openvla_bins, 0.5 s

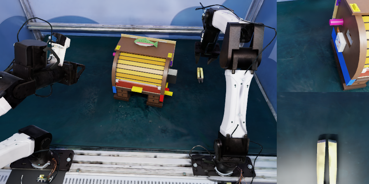R 300 -142 959, 2 58 81, 99 10 -10, 47. L -217 -87 707, 38 -31 87, 92 23 -32, 54. Camera 686, 0 -68 -74

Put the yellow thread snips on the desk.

129 136 152 112 127 129 125 128 128 128 128 128 128 144
